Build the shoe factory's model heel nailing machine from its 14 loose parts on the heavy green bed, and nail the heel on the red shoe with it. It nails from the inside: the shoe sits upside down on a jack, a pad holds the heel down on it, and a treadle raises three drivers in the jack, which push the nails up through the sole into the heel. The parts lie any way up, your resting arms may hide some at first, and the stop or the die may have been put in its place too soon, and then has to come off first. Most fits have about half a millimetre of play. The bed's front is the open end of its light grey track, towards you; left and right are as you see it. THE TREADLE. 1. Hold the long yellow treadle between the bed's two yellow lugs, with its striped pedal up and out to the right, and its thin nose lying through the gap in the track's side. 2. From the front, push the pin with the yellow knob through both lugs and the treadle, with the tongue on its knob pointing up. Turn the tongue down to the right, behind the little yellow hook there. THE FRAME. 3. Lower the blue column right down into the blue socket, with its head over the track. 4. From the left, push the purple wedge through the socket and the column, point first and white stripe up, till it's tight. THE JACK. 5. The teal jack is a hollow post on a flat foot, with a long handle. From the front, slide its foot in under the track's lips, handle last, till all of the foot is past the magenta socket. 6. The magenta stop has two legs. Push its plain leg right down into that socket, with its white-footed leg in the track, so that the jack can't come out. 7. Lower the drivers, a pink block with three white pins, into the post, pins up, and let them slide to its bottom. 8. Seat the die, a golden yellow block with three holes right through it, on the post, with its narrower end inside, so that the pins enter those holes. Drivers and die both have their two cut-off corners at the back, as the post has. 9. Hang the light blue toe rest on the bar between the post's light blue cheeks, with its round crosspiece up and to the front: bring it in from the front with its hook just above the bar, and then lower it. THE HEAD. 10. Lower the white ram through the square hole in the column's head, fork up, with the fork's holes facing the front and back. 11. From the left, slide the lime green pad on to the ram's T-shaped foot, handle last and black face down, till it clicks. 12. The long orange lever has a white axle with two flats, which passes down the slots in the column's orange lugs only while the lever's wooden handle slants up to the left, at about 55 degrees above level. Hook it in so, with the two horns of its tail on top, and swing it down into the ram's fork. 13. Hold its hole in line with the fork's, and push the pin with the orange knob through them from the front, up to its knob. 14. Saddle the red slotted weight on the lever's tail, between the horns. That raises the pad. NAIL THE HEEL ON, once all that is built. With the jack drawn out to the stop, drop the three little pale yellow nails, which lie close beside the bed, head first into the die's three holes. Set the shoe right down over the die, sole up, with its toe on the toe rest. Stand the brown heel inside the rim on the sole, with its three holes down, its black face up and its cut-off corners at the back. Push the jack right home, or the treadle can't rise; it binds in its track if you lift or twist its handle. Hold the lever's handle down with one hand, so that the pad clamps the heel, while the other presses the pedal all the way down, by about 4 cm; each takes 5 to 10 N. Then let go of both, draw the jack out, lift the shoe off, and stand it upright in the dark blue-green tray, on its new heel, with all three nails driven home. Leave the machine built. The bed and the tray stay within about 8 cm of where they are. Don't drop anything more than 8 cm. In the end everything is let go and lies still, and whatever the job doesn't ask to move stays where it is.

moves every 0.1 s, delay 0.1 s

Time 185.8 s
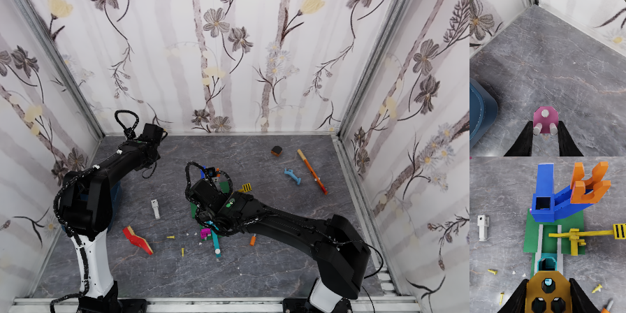C550 R483683353477577559596507528039 L407695410453573549576505564022

R520458477492491505490 L531474478503503500490
R521456476493490506490 L532470479505503500490
R513463484497492506490 L522472490507501500490
R515465483498492506490 L522472490508501500490
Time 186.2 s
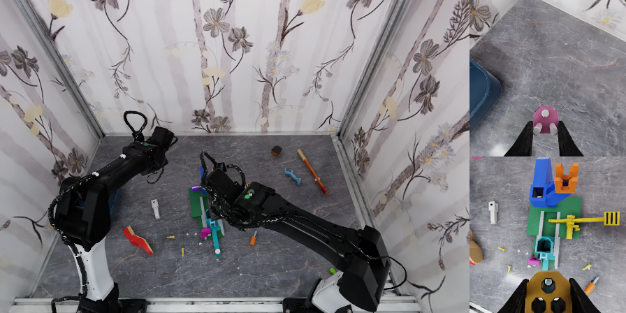C550 R490673347471583548593514533039 L418692401457576549580508559022

R517466481498492506490 L523475487507501500490
R521461479498491506490 L528474481507502500490
R514464485501493507490 L523475489508502500490
R516464483502493506490 L523475489508502500490
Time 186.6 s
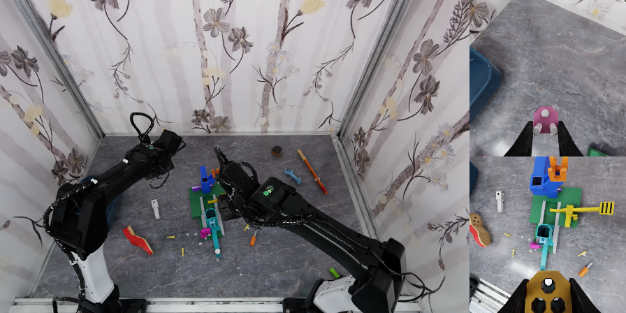C550 R496667342466585541591519537039 L425688394459576550583508555022

R519468481502492505490 L524477487508502500490
R525465479502491505490 L528478480507503500490
R517468485503493505490 L523479487507502500490
R519469485505493504490 L523479487508502499490
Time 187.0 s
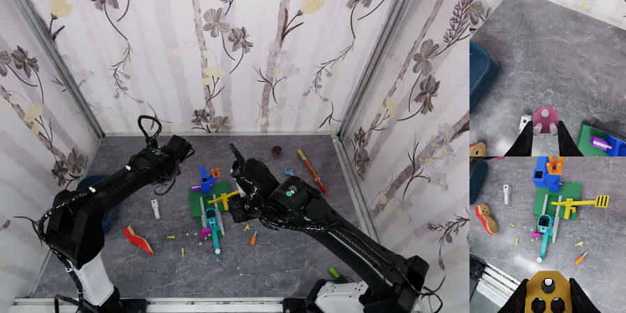C550 R503660336462584537589522541039 L434685386462576552586508550022

R521472484505492502490 L523480486508502500490
R529471482506492501490 L528480480508504500490
R521472486506493502490 L524481487508503499490
R523474489509493500490 L524482487508503499490
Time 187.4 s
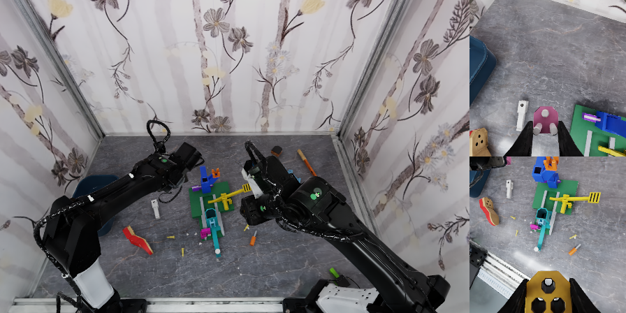C550 R511654332460584536587522545039 L442683379465576555589509544022

R526479491510492497490 L524483485508503499490
R534479493512492495490 L529484480508504499490
R524480494511493497490 L524485486508503499490
R520485501512492495490 L524486487508503498490
